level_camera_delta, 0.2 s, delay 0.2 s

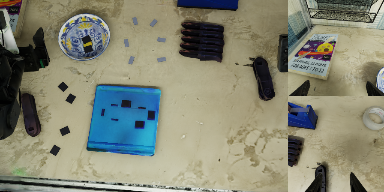R 277 735 349, 3 76 65, 100 -5 2, 45. L -311 773 396, -5 42 91, 100 -1 6, 92. Camera 860, -4 95 31, 100 4 0

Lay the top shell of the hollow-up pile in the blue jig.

R477520474450493500499
